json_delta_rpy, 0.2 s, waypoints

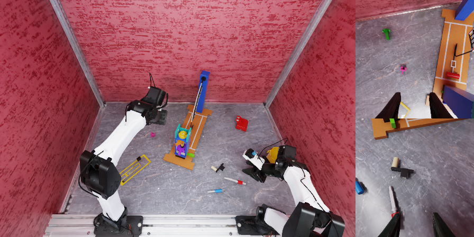R 226 -282 101, 42 51 -75, 81 -59 5, 41. L 418 151 240, 56 -7 -82, -17 -99 -3, 38. Camera -127 61 893, 64 -1 -77, 0 -100 1

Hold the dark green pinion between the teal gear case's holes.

{"right": {"position": {"x": -40.3, "y": -3.4, "z": -39.7}, "rotation": {"roll": 1.2, "pitch": 1.5, "yaw": 13.4}, "grip": 0.45}, "left": {"position": {"x": 40.4, "y": 24.5, "z": -33.6}, "rotation": {"roll": -0.8, "pitch": 0.4, "yaw": -0.4}, "grip": 0.42}}
